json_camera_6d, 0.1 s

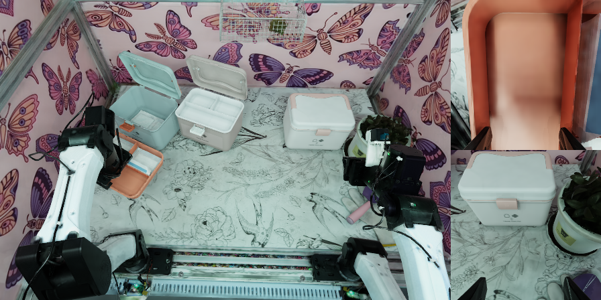R 368 29 739, 3 -36 93, 100 2 -2, 70. L -319 63 761, -22 35 91, 46 -79 41, 59. Camera 842, -1 -56 -83
{"right": {"position": [0.368, 0.029, 0.739], "rotation": [0.011, -0.931, -0.364, 1.000, 0.021, -0.023], "gripper": 0.070}, "left": {"position": [-0.319, 0.063, 0.761], "rotation": [-0.858, -0.513, -0.015, 0.462, -0.786, 0.411], "gripper": 0.059}}

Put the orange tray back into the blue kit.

{"right": {"position": [0.368, 0.029, 0.739], "rotation": [0.012, -0.932, -0.363, 0.999, 0.022, -0.023], "gripper": 0.070}, "left": {"position": [-0.320, 0.011, 0.766], "rotation": [-0.866, -0.501, 0.005, 0.465, -0.800, 0.380], "gripper": 0.068}}
